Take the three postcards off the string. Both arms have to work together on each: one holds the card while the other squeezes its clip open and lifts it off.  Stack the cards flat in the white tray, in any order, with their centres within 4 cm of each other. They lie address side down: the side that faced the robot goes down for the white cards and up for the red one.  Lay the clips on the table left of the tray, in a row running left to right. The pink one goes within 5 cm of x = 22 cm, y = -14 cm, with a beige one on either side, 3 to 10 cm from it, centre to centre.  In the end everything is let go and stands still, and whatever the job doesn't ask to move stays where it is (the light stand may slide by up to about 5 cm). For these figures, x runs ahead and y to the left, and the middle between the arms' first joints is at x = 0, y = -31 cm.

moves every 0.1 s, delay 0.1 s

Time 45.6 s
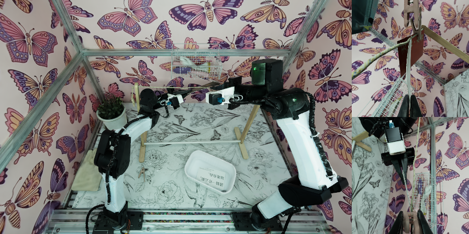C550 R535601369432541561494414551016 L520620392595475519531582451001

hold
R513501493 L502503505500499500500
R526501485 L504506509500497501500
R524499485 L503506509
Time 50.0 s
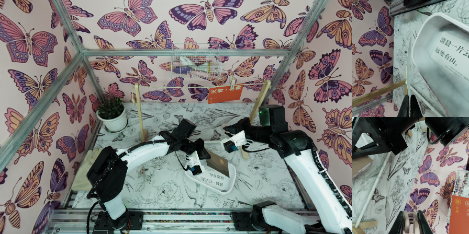C550 R553640352440559555467420550016 L541674337582557488442581492001

R502503500 L500502495498502501500
R501502500 L501502497
L500502497
L501502498
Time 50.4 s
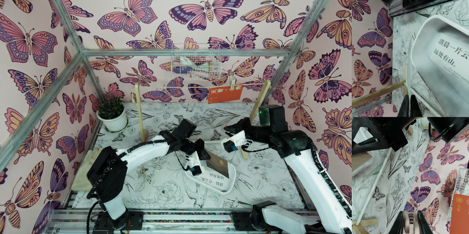C550 R554640353442559556467420550016 L541674337581557487441581492001

L501501498
L501501499
hold
L501502499
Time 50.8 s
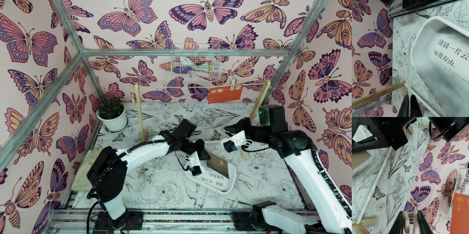C550 R554640353442560556467420551016 L541673336581557487441581492001

L501502500
L500502500
L500502501
hold
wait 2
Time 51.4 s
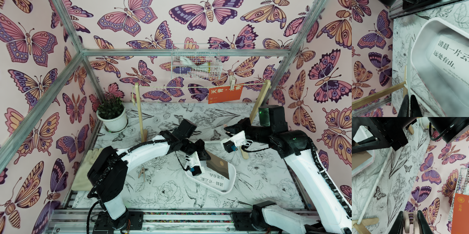C550 R554641353442560555467421551016 L541674336581557486441581492001

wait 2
L505508497501501500500
L509516494501502500500
L509531494
L504544496
L499539498
